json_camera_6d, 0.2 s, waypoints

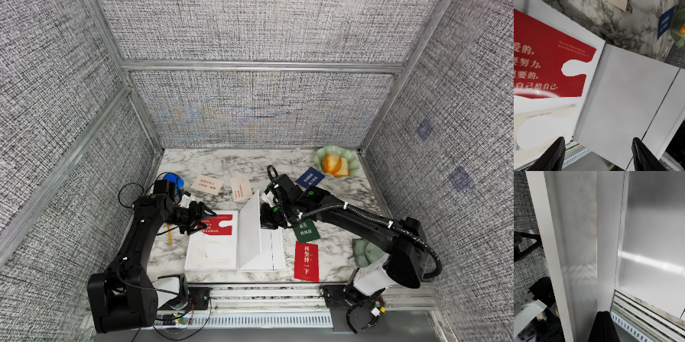R 6 191 744, -65 51 56, 76 40 52, 0. L -175 180 770, 67 29 68, 62 -72 -31, 59. Camera 868, 2 -64 -77
{"right": {"position": [0.006, 0.191, 0.744], "rotation": [-0.049, -0.760, 0.648, 0.755, 0.396, 0.522], "gripper": 0.000}, "left": {"position": [-0.175, 0.180, 0.770], "rotation": [-0.399, -0.629, 0.667, 0.623, -0.720, -0.306], "gripper": 0.059}}

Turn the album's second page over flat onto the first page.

{"right": {"position": [0.007, 0.191, 0.747], "rotation": [-0.033, -0.763, 0.646, 0.762, 0.399, 0.510], "gripper": 0.000}, "left": {"position": [-0.160, 0.128, 0.758], "rotation": [-0.401, -0.697, 0.595, 0.553, -0.702, -0.449], "gripper": 0.075}}
